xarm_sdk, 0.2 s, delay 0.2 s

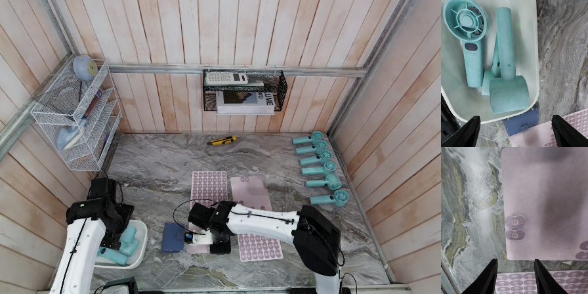R 169 25 50, 2 2 -100, 100 1 2, 46. L 194 343 143, 21 6 -98, 96 -21 19, 79. Camera -93 48 896, 64 -3 -76, -2 -100 3
right.set_servo_cartesian([168.9, 25.2, 50.0, 178.9, -1.0, 90.7])
right.set_gripper_position(415)
left.set_servo_cartesian([194.5, 343.3, 143.3, 169.0, -5.8, 79.0])
left.set_gripper_position(711)

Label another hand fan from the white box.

right.set_servo_cartesian([173.4, 37.4, 46.1, 179.1, -1.6, 90.6])
right.set_gripper_position(412)
left.set_servo_cartesian([194.3, 343.3, 143.0, 169.1, -5.8, 79.0])
left.set_gripper_position(713)
